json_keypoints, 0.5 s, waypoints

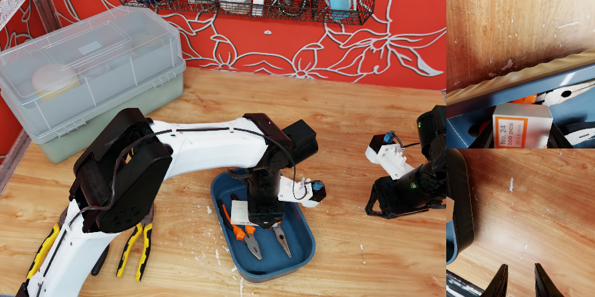R 271 -254 117, 16 26 -95, 40 -90 -18, 28. L 276 -47 38, 0 -11 -99, -99 -12 1, 53. Camera -109 1 724, 62 7 -78, 13 -99 1
{"right": {"points": [252.1, -284.9, 231.8, 261.5, -232.4, 121.7, 280.4, -275.2, 113.2]}, "left": {"points": [275.7, -33.7, 157.5, 240.3, -51.3, 38.6, 312.3, -42.6, 38.0]}}

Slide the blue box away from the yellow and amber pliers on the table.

{"right": {"points": [256.1, -258.1, 235.0, 266.2, -206.0, 124.8, 284.8, -248.3, 116.5]}, "left": {"points": [270.6, -18.6, 203.0, 233.9, -41.0, 83.9, 313.7, -26.4, 84.2]}}
